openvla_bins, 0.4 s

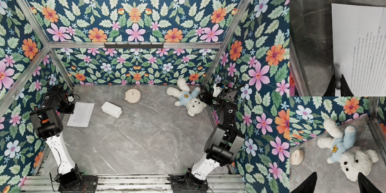R 387 7 917, -24 -25 94, 87 38 32, 71. L -543 118 1047, 0 48 87, 100 3 -2, 8. Camera 935, 1 -61 -79

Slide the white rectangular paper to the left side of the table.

128 128 128 128 128 128 198 125 127 133 129 125 125 0
